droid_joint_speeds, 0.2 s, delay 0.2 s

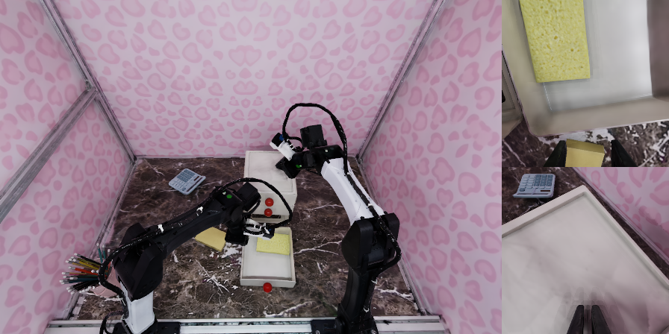R joints 13 113 112 -49 -25 -32, 489 -126 238, 46 55 -70, 79 -61 3, 8. L joints -45 109 92 -64 9 58, 266 5 112, -1 -20 -98, -97 22 -4, 37. Camera -78 -12 896, 65 -1 -76, -1 -100 0

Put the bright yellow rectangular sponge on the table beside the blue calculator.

[0.00, 0.00, 0.00, 0.00, 0.00, 0.00, 0.92, -0.25, 0.21, 0.26, 0.07, -0.08, -0.42, 0.81]
